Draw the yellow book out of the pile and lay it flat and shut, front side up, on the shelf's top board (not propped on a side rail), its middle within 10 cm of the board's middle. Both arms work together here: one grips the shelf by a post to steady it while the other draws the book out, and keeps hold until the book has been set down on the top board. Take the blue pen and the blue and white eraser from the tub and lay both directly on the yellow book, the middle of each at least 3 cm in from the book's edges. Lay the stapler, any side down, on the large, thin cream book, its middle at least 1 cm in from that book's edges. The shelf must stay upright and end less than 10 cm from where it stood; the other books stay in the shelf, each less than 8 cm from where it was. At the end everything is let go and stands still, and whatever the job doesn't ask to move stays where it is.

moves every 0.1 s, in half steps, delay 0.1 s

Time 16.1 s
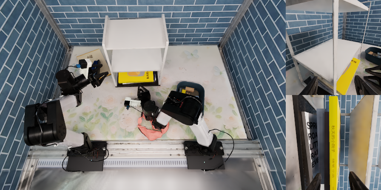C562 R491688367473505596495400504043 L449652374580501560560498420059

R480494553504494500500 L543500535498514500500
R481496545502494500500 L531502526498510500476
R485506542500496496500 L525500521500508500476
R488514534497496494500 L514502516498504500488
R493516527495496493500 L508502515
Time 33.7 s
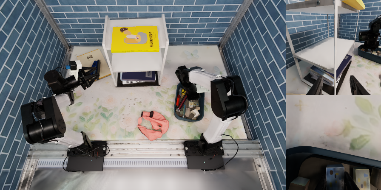C562 R579700355549587500504498400025 L438652369585501552552498415044

R487404494502492498500
R475372491505476495500
R463348492507460493500
R449334496511440489500
R447330498512430486500
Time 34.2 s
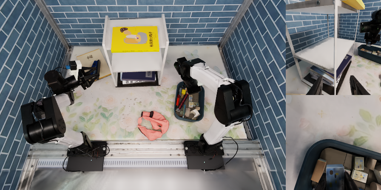C562 R573682359549586513515506401025 L438652369585501552552498415044

R447332498512422482500
R448332502514418480500
R446332506516414480500
R445334509518412480500
R443334511520412479500
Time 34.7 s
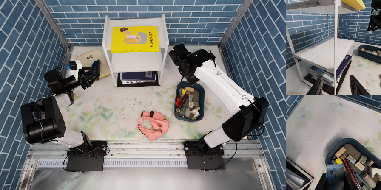C562 R560650364540579546561515422025 L438652369585501552552498415044

R439334513520410479500
R433334516522410481500
R427336515522408483500
R410354519521406487500
R390378525519406488500
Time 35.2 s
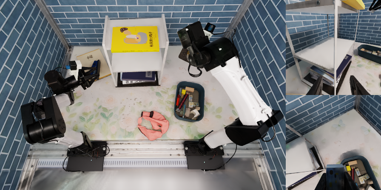C562 R551620369520568570590515460025 L438652369585501552552498415044

R361424535516406486500
R340452542516408486500
R320472546517410490500
R313468549522412495500
R318466546524418501500
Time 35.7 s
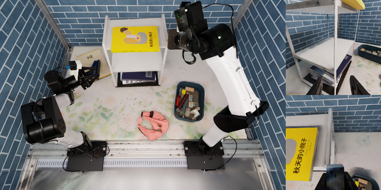C562 R526607379485562577599505514025 L438652369585501552552498415044

R327462539527424503500
R344460529529432507500
R358460521529438511500
R377474513526446511500
R389478511524454513500
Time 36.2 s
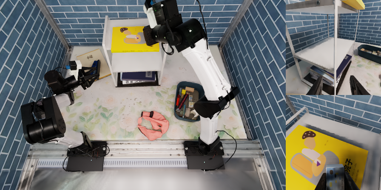C562 R500609389460558571587498550025 L438652369585501552552498415044

R408486505516464512500
R421498499509472511500
R439502495505478509500
R452496490505482511500
R460494487505484511500
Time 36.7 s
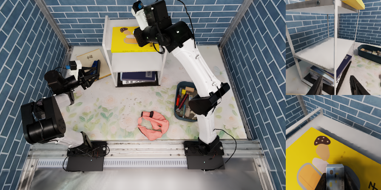C562 R490613393452555568580496560025 L438652369585501552552498415044

R464496484503486510500
R466496482501486508500
R466496482501486508500
R468496482499486508500
R467496480499486508500
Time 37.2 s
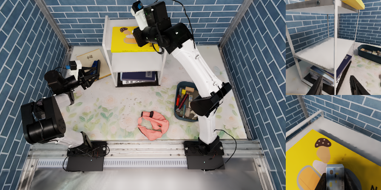C562 R489613393451553569580496560025 L438652369585501552552498415044

R469496480499486506500
R471496479499486506500
R471498479499488506500
R476498481499490506500
R482498484498492504500
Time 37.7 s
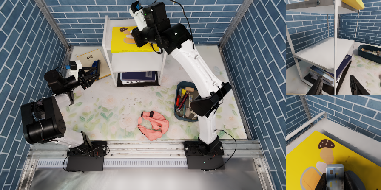C562 R487613393448552568578496563025 L438652369585501552552498415044

R488498487496494502500
R495498491
R503498496
R506498503
R509498505
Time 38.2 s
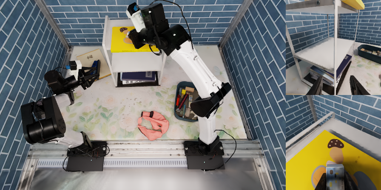C562 R484613390444552565575498566025 L438652369585501552552498415044

R509498507
R507496509
R507496509
R507496509
R505496509
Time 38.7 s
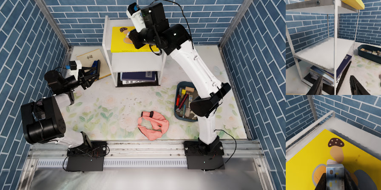C562 R484613390444553564575499566025 L438652369585501552552498415044

R503496508
R501496506
R502496504
R502498502
R502498502
hold
R500498502502502502517
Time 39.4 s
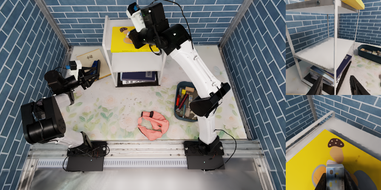C562 R484613390444553564575499566025 L438652369585501552552498415044

R500498502502500502517
R502496500502500502512
R503484496
R503478496
R505476493
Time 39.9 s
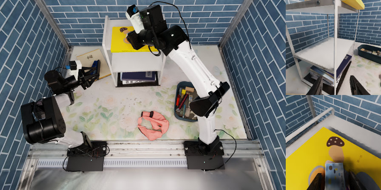C562 R484616391445554564575499566041 L438652369585501552552498415044

R507474491
R509474489
R516468482
R523462473500500500500
R551456454492504499500
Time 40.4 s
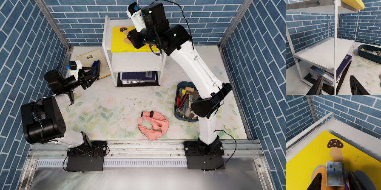C562 R485612390444551565575499566041 L438652369585501552552498415044

R575454437485508496500
R611472418473514493500
R636488409465520490500
R653514401454524487500
R655534399448526486500
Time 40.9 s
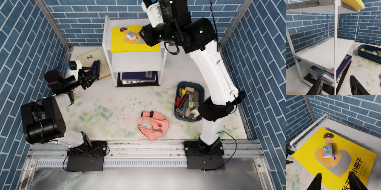C562 R501599378448554566580503560041 L438652369585501552552498415044

R638556405444524487500
R622570411444522489500
R594596424444520491500
R571618435446518490500
R552638447449520494494
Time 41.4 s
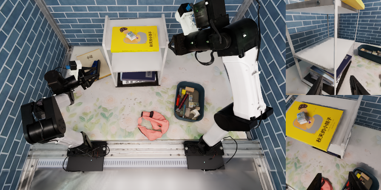C562 R528605363463572558590512543041 L438652369585501552552498415044

R544646460451524498494
R541652469454528500491
R541650475458530501495
R541654473458532503493
R543656471456532503495
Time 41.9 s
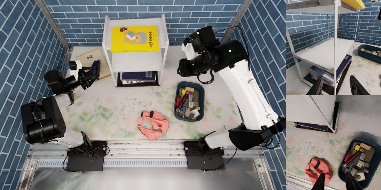C562 R541636354476590537596517521031 L438652369585501552552498415044

R543654469456534503493
R543656469456532501495
R538654467456530501493
R536650465454528500495
R525628471456522499500
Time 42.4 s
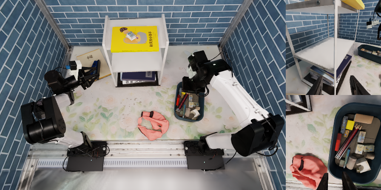C562 R552669347484597516598517495020 L438652369585501552552498415044

R517618474455516497500
R507588477461508497500
R503562475468504498500
R499536478476502499500
R501524476480502500500
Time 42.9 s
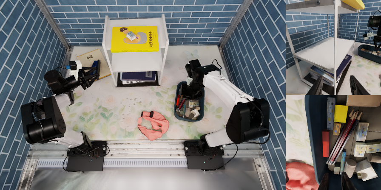C562 R555686345487599500598513484019 L438652369585501552552498415044

R503520473480502500500
R503518471480502500500
R502518469480502498500
R502518469480502498500
R503516471482502498500
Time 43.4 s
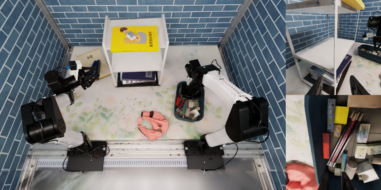C562 R555687346486599499598513483019 L438652369585501552552498415044

R503510475486500500500
R502504482490500499500
R501502490
R502500496
hold
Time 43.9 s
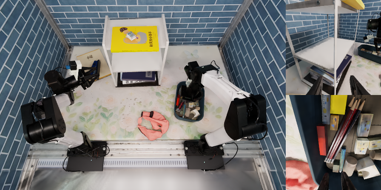C562 R555688342487599492598512482019 L438652369585501552552498415044

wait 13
R500504504
R502508504498502500500
R508524501490504497500
R512538501483504496500
R514548498477506495500
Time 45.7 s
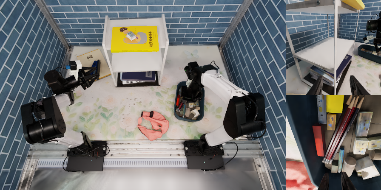C562 R556691342487599488598510480019 L438652369585501552552498415044

R514550496477504495500
R509544493479504496500
R507538489483502496500
R505530491486500498500
R503528492488500497500
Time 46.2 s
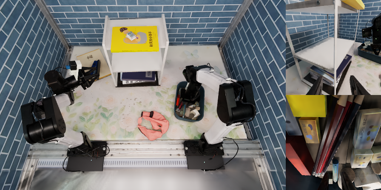C562 R558700340490596473597503476019 L438652369585501552552498415044

R501522494490500499500
R500516498494500499500
R500508500
hold
hold
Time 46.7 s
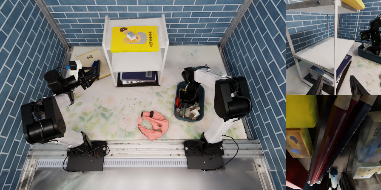C562 R558704340491594468597501476019 L438652369585501552552498415044

hold
R500500498498498500495
R500500498498500500495
R500500498500500500492
R500500498500498500493
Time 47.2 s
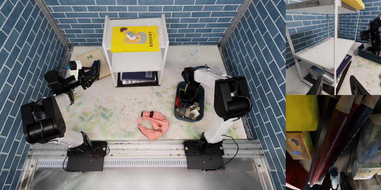C562 R558704340491594468597501476015 L438652369585501552552498415044

R500500498500500500494
R500500496498500500495
R500500496498500500495
R500500498500500500495
R500500498500500500505
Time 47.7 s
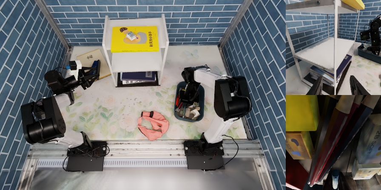C562 R558704340491594468597501476009 L438652369585501552552498415044

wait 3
R502496498
R500492498
R502472502
R502450504
R499408512502502502500
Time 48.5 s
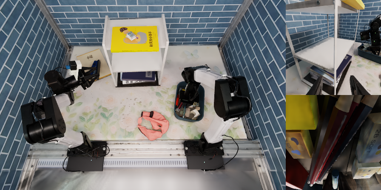C562 R558703340491594468597501476009 L438652369585501552552498415044

R496376517504504503500
R486346520511512509500
R478334515514520514500
R465332510516528518500
R457334509517534522500
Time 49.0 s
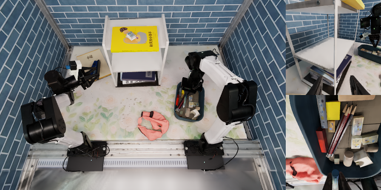C562 R555679349485597479596509472009 L438652369585501552552498415044

R451336512523538527500
R447336514530542531500
R444336517534542534500
R438334522537542536500
R437334526537542538500
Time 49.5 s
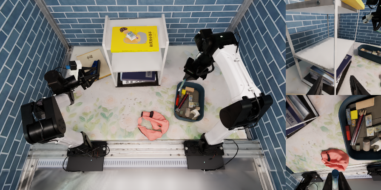C562 R547648356467594506583532455009 L438652369585501552552498415044

R437336530535540538500
R438342534533540538500
R437352542531538539500
R428388557523538538500
R420414572520538534500
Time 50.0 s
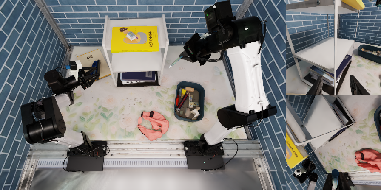C562 R536615362452579539561562450009 L438652369585501552552498415044

R408444592520540530500
R399456613526544529500
R402470619527546527500
R408470622531546526500
R428478607529538521500
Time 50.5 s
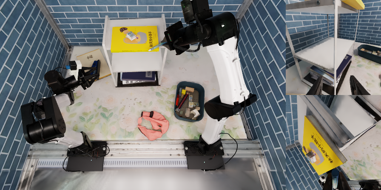C562 R517611376450569553542572445009 L438652369585501552552498415044

R445488591524532515500
R464498569520522512500
R476504549517516510500
R482500534517510508500
R490490519517506506500
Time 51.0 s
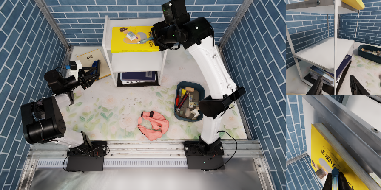C562 R508616388455564563530577444009 L438652369585501552552498415044

R494490515515504504500
R494490513514504502500
R495490511512504501500
R495490511510504501500
R495490509510504499500
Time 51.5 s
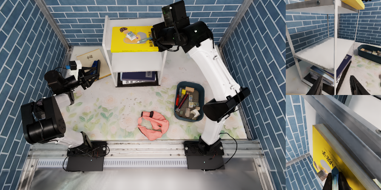C562 R508616388454561565528579446009 L438652369585501552552498415045

R497490508508502499500
R497490508508502499500
R497490506508502499500
R497490506508502499500
R498492504
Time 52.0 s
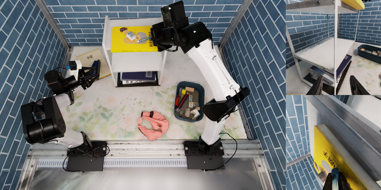C562 R507616389455559567527580447009 L438652369585501552552498415045

R500492500
R502492498
R503494496
R503494496
R504494498
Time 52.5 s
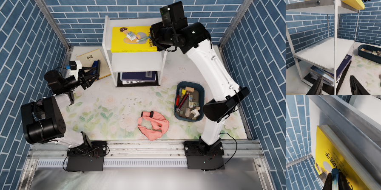C562 R507616390456558568527581448009 L438652369585501552552498415045

R504494498
R502494496
R502494498
R502494498
R502494498
R502494498
R502494498
R502494498
R502496498
R502496500
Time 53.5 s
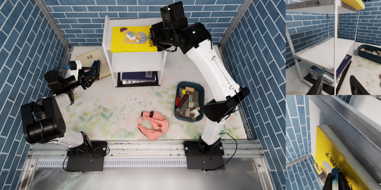C562 R507616390456559568528581448009 L438652369585501552552498415045

R500496500
R500496500
hold
hold
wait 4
R498500502500500502514
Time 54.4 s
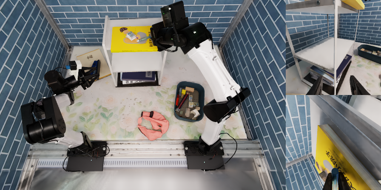C562 R508615389456558568528581449009 L438652369585501552552498415045

R498500502500500502511
R498500502498500502507
R496502500
R496502500
R496502500
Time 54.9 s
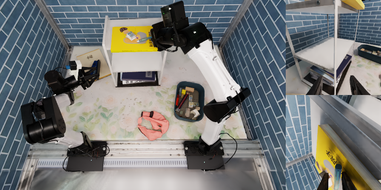C562 R507615389456558568527581449020 L438652369585501552552498415045

R498500500
R500498498
R506490487502498498500
R513484478
R529472456510490487500
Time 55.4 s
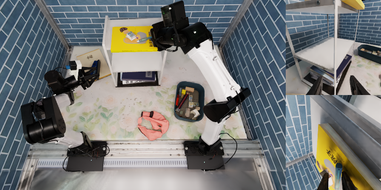C562 R507614389455558568527582449020 L438652369585501552552498415045

R544460434517482478500
R560456410533470460515
R568456399546458446515
R565464404551454439518
R554464417555452439511
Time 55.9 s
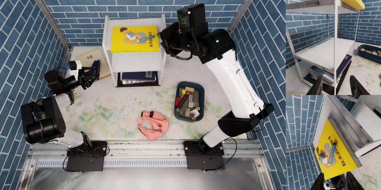C562 R517605373453553570546583468037 L438652369585501552552498415045

R534478448544462448506
R519496472533470458500
R503510496519482472500
R497520504508488481500
R495514509503494488500
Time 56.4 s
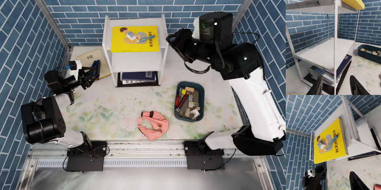C562 R524598362451547573567574497045 L438652369585501552552498415045

R495510507503496492500
R495510507501496494500
R495510509
R497510508
R495510507
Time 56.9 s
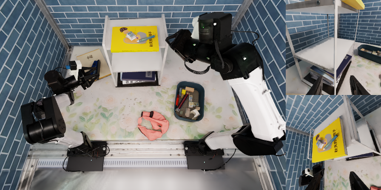C562 R524599362451548573570572501045 L438652369585501552552498415045

R495510507
R497510506
R497506504
hold
hold
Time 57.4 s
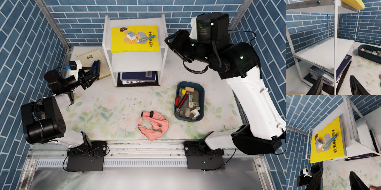C562 R523600363451549572571571501045 L438652369585501552552498415045

hold
hold
hold
hold
hold
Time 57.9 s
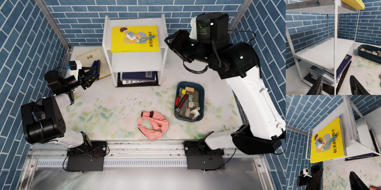C562 R523600363451549572571571501045 L438652369585501552552498415045

hold
hold
hold
hold
hold
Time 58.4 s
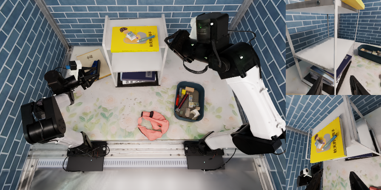C562 R523600363451549572571571501045 L438652369585501552552498415045

hold
hold
hold
hold
hold
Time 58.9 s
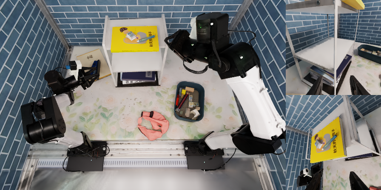C562 R523600363451549572571571501045 L438652369585501552552498415045

done
